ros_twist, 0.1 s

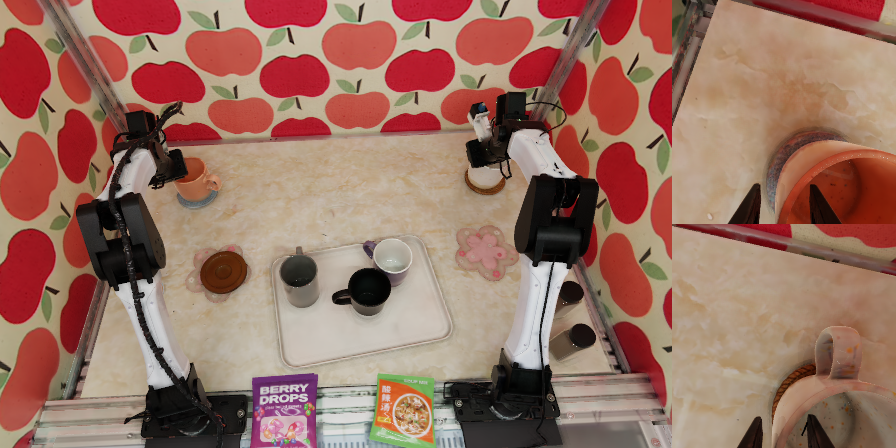R 569 -356 95, 54 7 -84, 21 -98 6, 28. L 565 421 85, 52 10 -85, 27 -96 5, 30. Camera -135 20 890, 54 -1 -84, -4 -100 -2

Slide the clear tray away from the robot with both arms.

right_twist: {linear: {x: -0.047, y: -0.001, z: 0.093}, angular: {x: -0.01, y: -0.04, z: 0.00}}
right_gripper: {position: 0.030}
left_twist: {linear: {x: -0.084, y: -0.039, z: 0.131}, angular: {x: -0.03, y: -0.05, z: -0.04}}
left_gripper: {position: 0.030}
